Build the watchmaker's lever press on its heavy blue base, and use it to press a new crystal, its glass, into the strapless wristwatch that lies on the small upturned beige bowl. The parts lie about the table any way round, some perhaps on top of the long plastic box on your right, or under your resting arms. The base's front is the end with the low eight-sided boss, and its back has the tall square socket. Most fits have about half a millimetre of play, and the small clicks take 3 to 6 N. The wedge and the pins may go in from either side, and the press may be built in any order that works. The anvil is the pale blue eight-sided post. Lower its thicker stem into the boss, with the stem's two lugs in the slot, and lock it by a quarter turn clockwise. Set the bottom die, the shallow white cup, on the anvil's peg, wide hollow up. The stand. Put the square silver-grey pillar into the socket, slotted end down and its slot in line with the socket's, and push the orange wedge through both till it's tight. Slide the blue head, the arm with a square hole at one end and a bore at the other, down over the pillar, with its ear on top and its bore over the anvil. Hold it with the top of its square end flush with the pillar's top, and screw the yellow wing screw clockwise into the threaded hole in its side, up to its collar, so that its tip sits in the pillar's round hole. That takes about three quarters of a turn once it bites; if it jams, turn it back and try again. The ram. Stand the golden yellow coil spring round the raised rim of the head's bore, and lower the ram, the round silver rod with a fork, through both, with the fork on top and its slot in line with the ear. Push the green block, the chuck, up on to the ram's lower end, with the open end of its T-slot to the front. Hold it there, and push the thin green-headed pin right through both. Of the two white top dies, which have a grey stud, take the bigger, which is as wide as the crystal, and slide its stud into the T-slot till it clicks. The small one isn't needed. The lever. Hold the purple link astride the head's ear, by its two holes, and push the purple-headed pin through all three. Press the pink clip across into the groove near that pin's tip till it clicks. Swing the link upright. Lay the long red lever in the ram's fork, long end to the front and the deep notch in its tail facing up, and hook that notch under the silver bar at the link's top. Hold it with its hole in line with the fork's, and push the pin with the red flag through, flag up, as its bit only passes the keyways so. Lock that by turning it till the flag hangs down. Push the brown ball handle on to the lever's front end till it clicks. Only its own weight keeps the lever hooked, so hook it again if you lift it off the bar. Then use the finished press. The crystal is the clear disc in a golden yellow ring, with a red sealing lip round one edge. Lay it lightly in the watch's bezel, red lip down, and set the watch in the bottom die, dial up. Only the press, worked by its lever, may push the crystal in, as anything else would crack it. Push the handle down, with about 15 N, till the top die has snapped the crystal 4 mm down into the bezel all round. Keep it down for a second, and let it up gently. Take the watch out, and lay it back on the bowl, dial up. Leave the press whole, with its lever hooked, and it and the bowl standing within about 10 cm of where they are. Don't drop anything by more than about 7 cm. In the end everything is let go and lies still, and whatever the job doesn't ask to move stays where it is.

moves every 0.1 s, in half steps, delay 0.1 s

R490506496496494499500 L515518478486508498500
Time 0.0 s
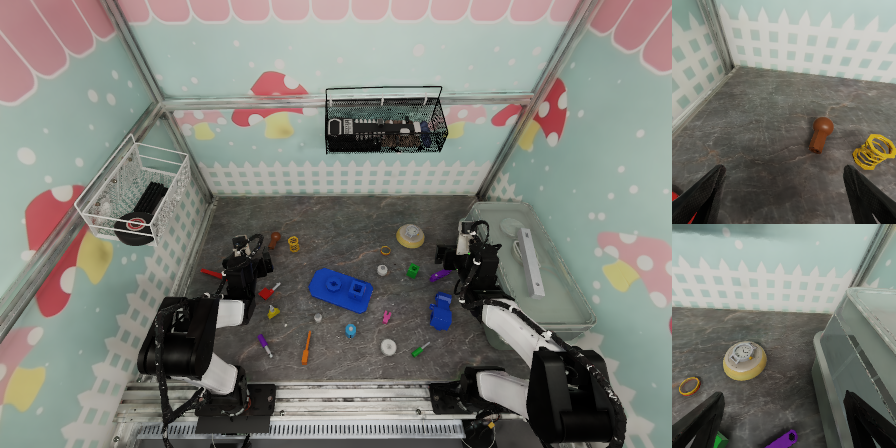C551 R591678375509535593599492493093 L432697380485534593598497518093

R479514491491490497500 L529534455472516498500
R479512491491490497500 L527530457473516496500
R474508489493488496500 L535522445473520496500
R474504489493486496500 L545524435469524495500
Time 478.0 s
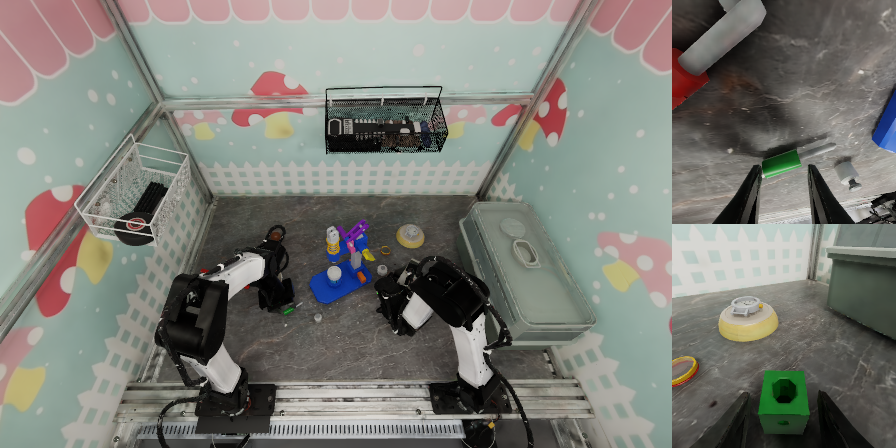C551 R566715371551521583585500448051 L464718339526596487590481539033

L495476517475370512500
L498476520480396509500
L498476520487420505500
L495478520492432503500
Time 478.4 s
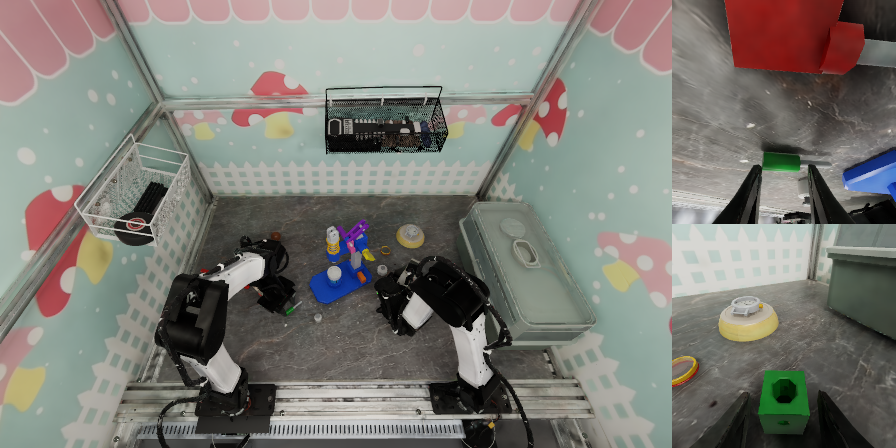C551 R566715371551521583585500448051 L464718339527595487556495583033

L489480517493452496500
L483480517495470487500
L479482519497480489500
L479486516497486492500
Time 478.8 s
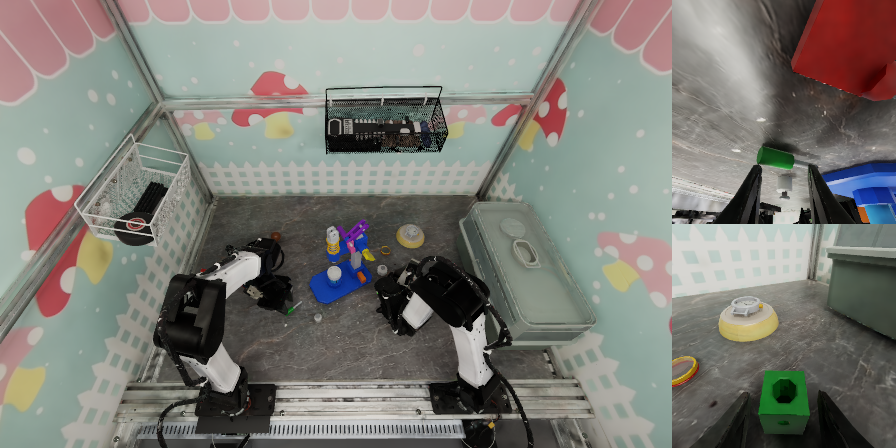C551 R566715371551521583585500448051 L463717340534593489531500595033

L485490510498492496500
L490490507
L493488504
L493490504
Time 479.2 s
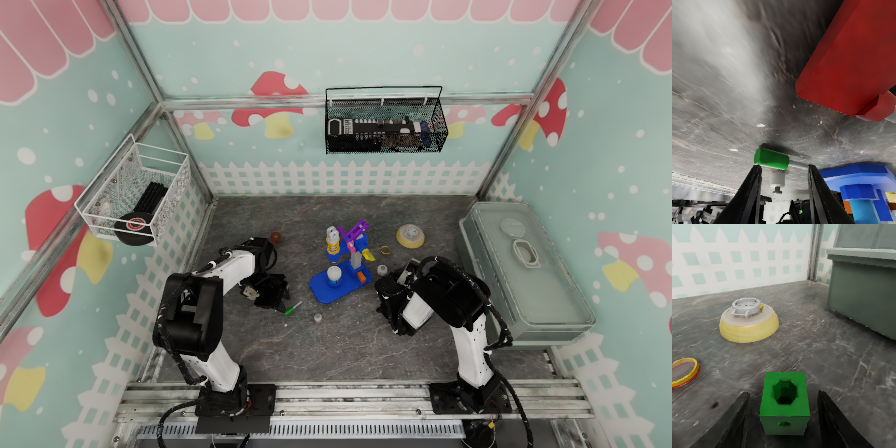C551 R566715371551521583585500448051 L462716342539591489526501597033

L490490504
L490490504
L490490504
L493492504
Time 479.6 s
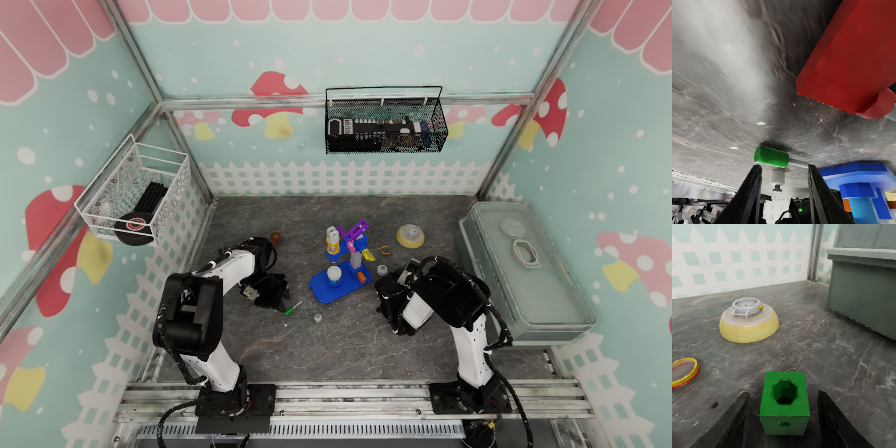C551 R566715371551521583585500448051 L462716342539591489525501597033

L493496502
L494498500
L496498502
L499498501
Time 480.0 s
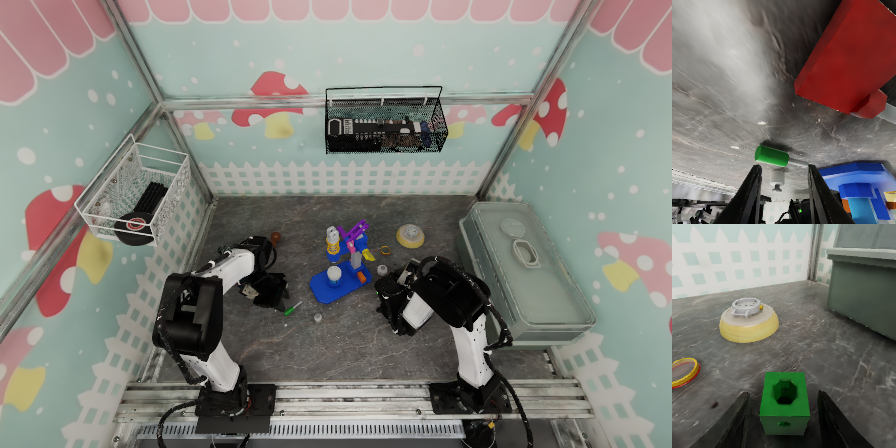C551 R566715371551521583585500448051 L461716342538592489525501597033

L499496501
L500496503
hold
hold
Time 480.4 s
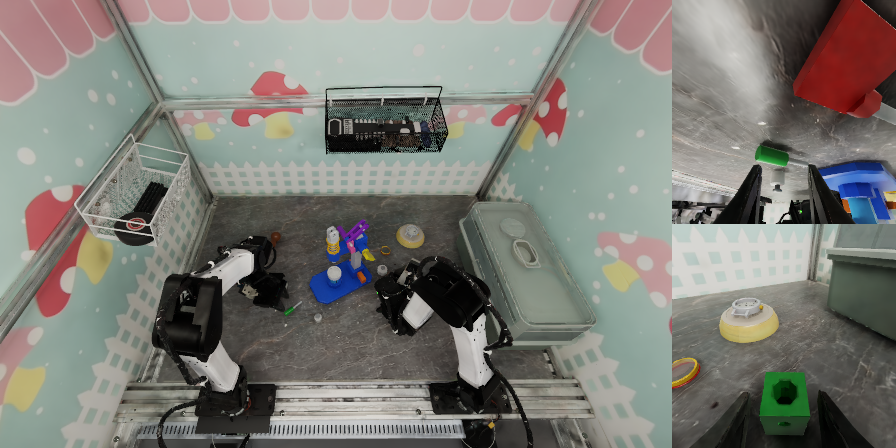C551 R566715371551521583585500448051 L461715342537592489526501597033

hold
hold
R500500500500500500465 L499502501502496510529
R500500500500500500465 L496504502503492517529
R500500500500500500480 L503504500506490528516
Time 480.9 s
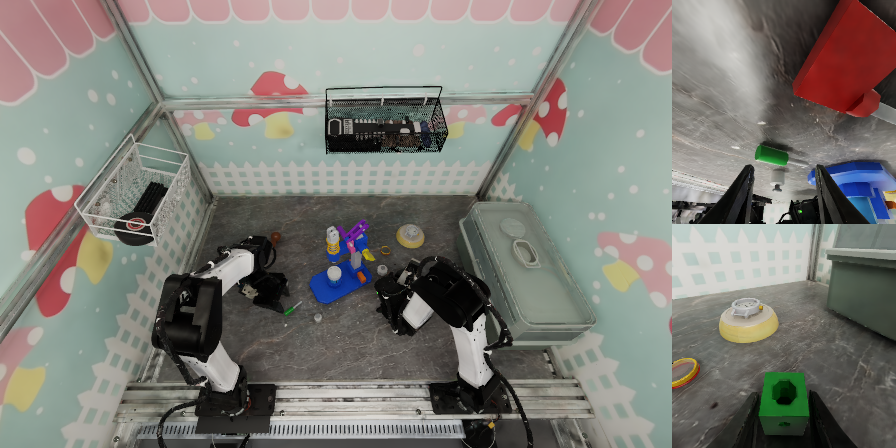C551 R566715371551521583585500447037 L461715342537592489526501597046

R500500500500500500488 L508504497509490537500
R500500500500500500488 L514506494508490541500
R500500500500500500488 L513508493509488542500
L508510494508488538500
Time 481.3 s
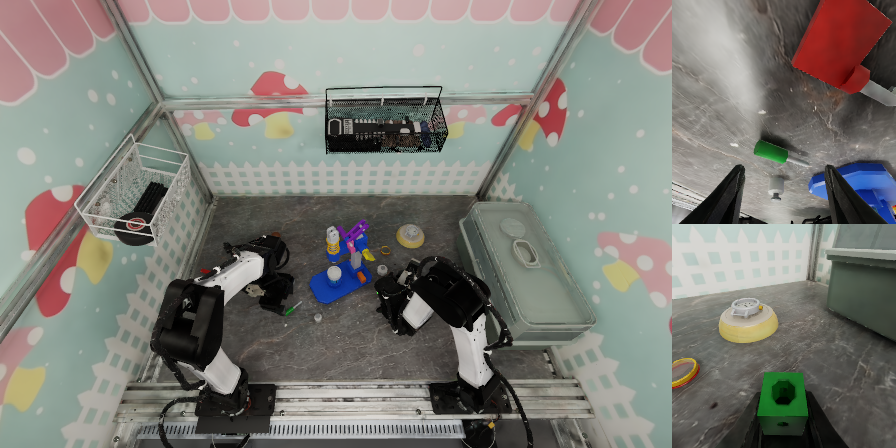C551 R566715371551521583585500447030 L463714341521598494525500597062

L508506497508490535500
L507504501508492527500
L507502501506494522500
L504506501503494514500
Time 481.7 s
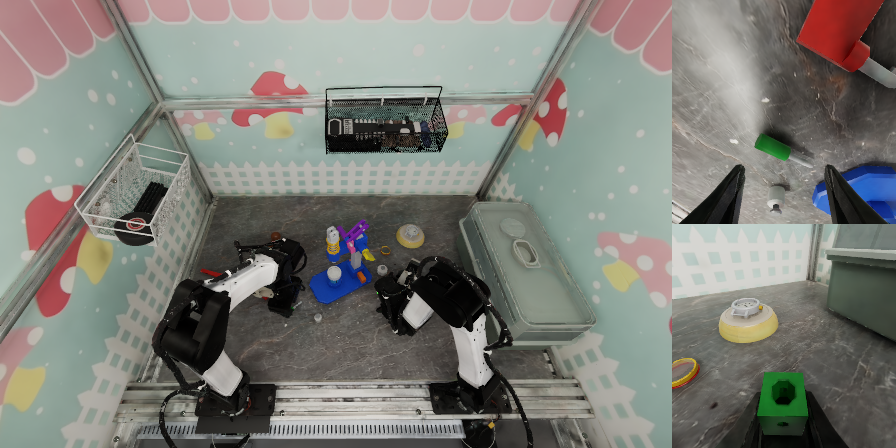C551 R566715371551521583585500447030 L466714340507600498524500597062

L503510500502496510500
L501520501500496506500
L501528501
L501530501
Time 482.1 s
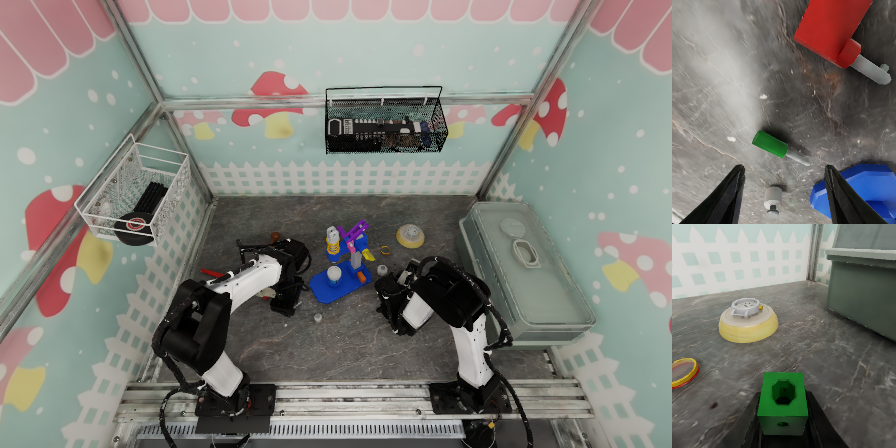C551 R566715371551521583585500447030 L466714341504600501523498597062

L500536497
L498538493496498504500
L497538492496498504500
L496538490494498506500
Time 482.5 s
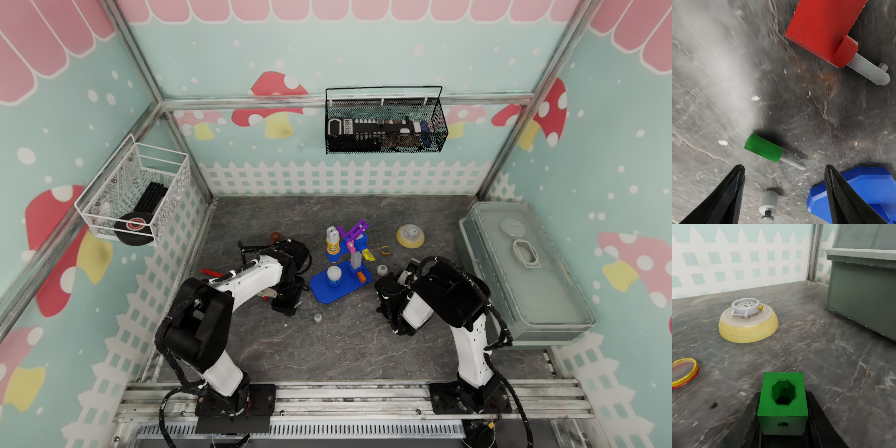C551 R566715371551520583585500447030 L467716342504600502523497597062

L496538490494498506500
L495534487494498506500
L494530486494498506500
L495526487494498506500
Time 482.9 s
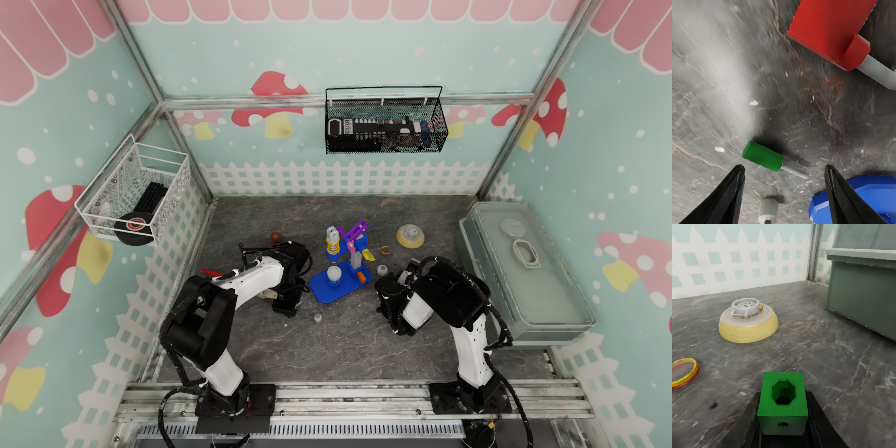C551 R566715371551520583585500447030 L466718342504600501523498597062

L497524489494498506500
L496522490494498506460
L496522490494500506460
L496522490496500504470
